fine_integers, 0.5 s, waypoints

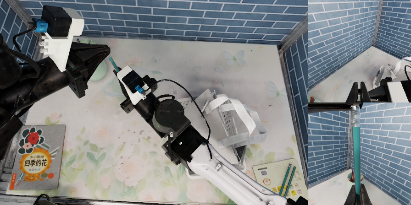R 384 97 351, 71 70 8, 69 -71 12, 6. L 372 111 461, 68 -69 -26, -71 -70 1, 5. Camera 147 -1 796, 34 1 -94, 6 -100 1
38394,9696,35128,-16707,-8042,-19062,576,37197,11098,46140,20065,-8337,15401,489

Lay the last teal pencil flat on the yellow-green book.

38521,9624,34930,-16814,-8005,-19051,0,37250,11179,46203,20065,-8337,15401,2590
